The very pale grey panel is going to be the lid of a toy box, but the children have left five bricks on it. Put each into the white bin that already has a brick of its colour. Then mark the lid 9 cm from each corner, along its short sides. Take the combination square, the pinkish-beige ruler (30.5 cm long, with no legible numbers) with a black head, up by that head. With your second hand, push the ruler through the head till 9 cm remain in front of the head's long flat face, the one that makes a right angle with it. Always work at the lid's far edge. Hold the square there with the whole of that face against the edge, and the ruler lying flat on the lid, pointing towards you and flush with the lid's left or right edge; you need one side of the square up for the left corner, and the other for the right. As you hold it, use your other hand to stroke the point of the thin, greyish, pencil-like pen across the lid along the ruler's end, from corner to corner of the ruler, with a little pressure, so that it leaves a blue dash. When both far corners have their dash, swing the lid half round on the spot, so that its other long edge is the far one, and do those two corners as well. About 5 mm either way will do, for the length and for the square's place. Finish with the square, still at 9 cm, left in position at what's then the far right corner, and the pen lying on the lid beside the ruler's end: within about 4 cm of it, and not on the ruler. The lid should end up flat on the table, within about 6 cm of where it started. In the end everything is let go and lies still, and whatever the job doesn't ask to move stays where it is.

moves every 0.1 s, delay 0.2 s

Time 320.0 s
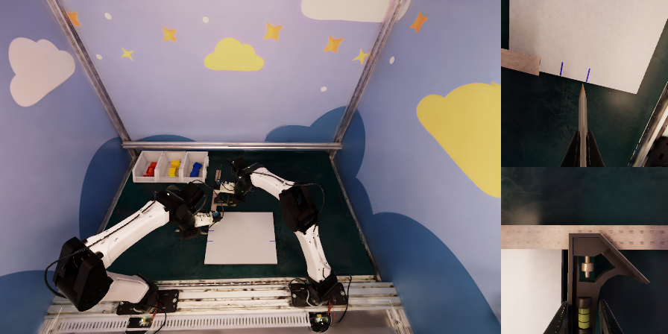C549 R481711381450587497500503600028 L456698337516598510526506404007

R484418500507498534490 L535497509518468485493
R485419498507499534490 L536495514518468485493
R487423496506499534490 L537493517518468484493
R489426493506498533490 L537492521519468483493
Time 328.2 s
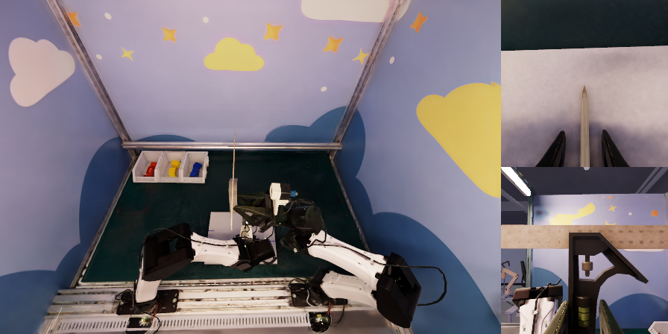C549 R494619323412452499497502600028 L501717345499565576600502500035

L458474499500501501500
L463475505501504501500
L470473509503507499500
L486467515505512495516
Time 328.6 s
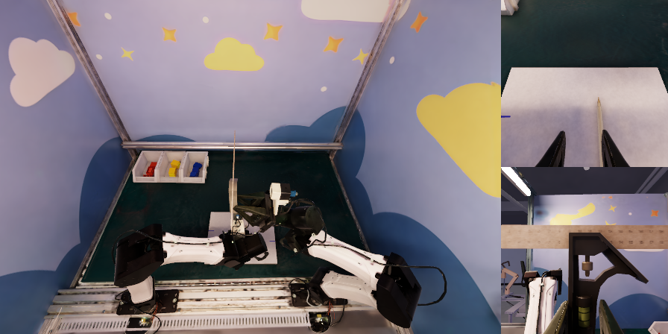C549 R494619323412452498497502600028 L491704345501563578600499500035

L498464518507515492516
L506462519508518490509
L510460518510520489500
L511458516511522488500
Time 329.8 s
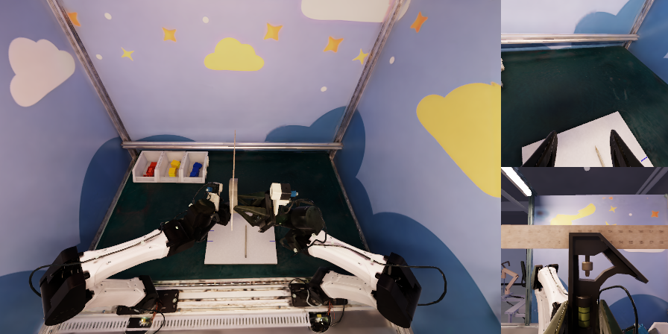C549 R494618322413452498497501600028 L483669359547534581588479458051

L510441484520529482500
L508441478520529482500
L506441474521529482500
L505441468522529482500
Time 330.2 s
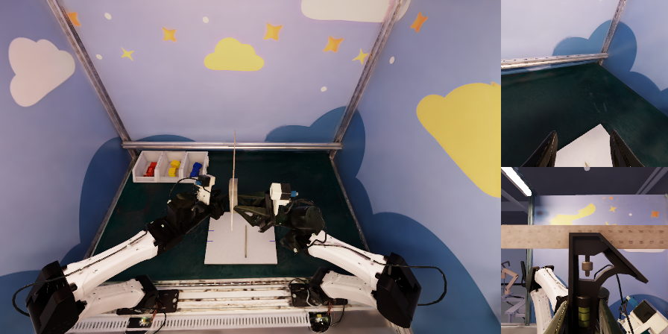C549 R494618322413452498497501600028 L482658359563519575577474442051

L503441464522529483500
L500442460522529483500
L498443456522529483500
L496447452522528483500
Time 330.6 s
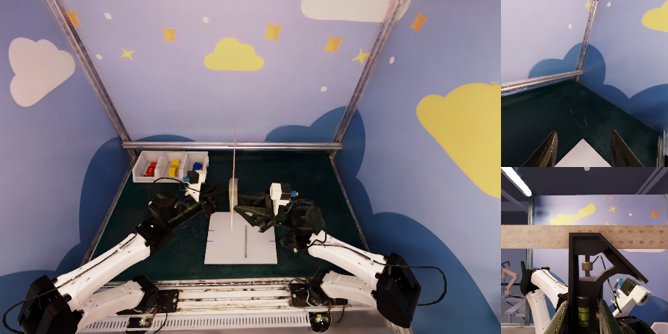C549 R494618322413452498497501600028 L481646355578500562560474425051

L495450449521527484500
L493453447521526484500
L490454445521525485500
L489458444520524486500
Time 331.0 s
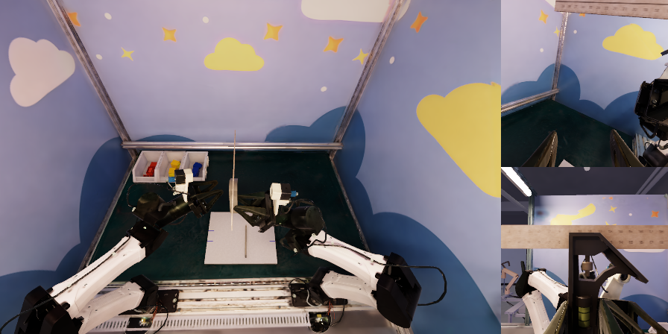C549 R494618322413452498497501600028 L479634347587480544540477411051

L487461442520523487500
L492465442519521488500
L497469444518520489500
L505478456515515492500
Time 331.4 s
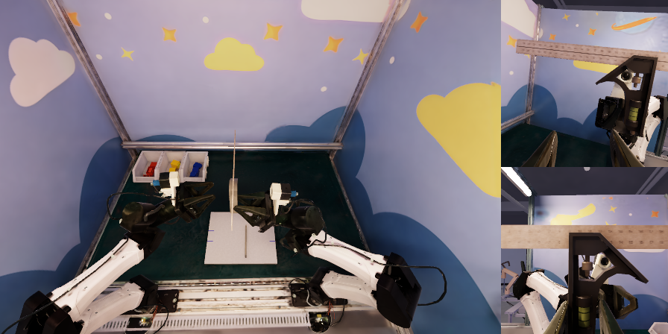C549 R494618322413452498497501600028 L477621334590461522518487402051

L509488469511511496500
L511495482508506498500
L510497490506503499500
L508495493506501499500
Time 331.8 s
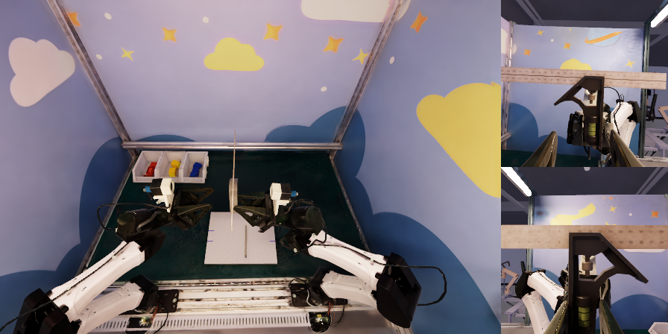C549 R494618322413452498497501600028 L479617325589455508505493400051

L507493494506500498500
L507492496506499498500
L507493496506500498500
L504494497505499499500
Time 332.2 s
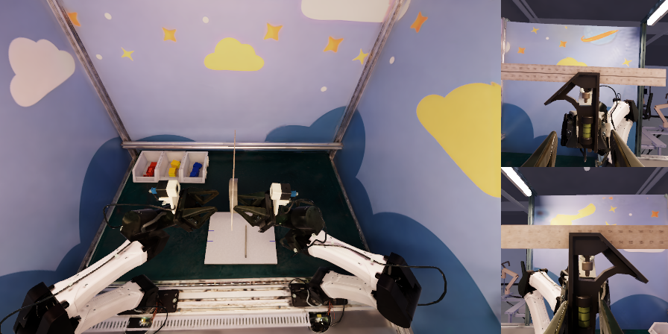C549 R494618322413452498497501600028 L482617324589455506504495400051

L501494497505500499500
L499493496505500499500
L499493495505500498500
L499493494505500498500
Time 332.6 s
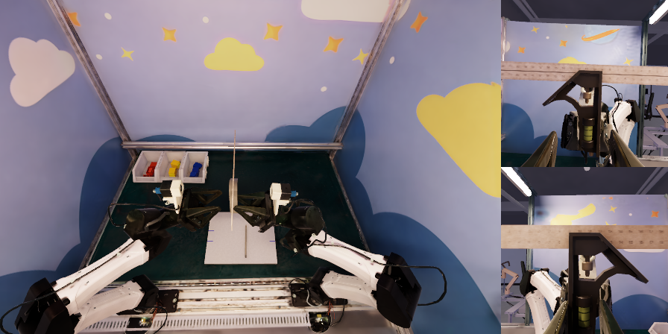C549 R494618322413452498497501600028 L484618324589455507505494400051

L499494495505500498500
L499494495505501499500
L498494495504501499500
L499496496503501499500
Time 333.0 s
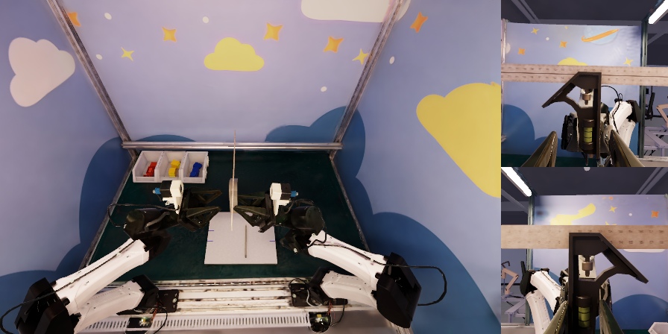C549 R494618322413452498497501600028 L484617324589454507505496400051

L499499496
L500500497
L500501498
L500502499
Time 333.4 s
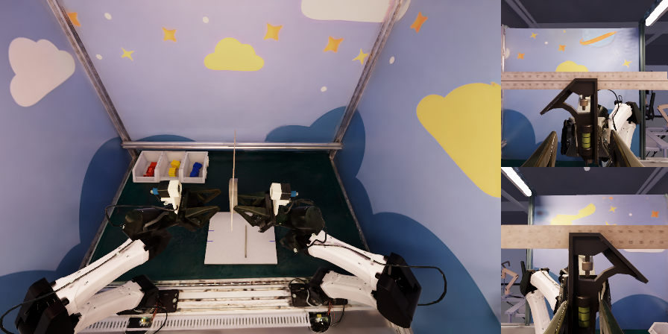C549 R494618322413452498497501600028 L483615323588453505505499400051

L500502500
hold
hold
hold
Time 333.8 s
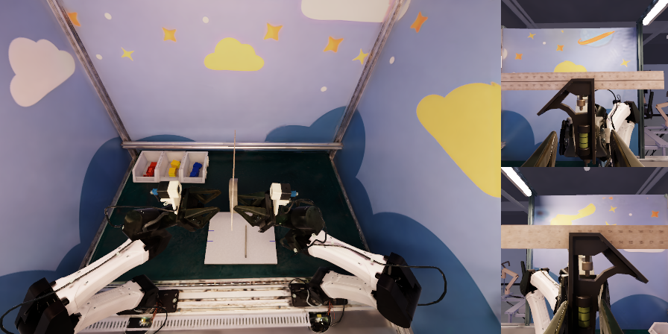C549 R494618322413452498497501600028 L483615323588453504504499400051

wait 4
L506501501500501501500
L511500501
L511499501
L510496501
L508494502501499499500
L508495504
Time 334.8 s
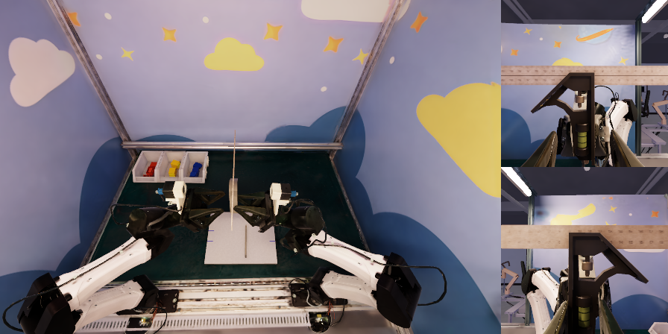C549 R494618322413452498497501600028 L486616322589455502501499400051

L509496505
L508496505
L508495505500497499500
L506495506500497499500
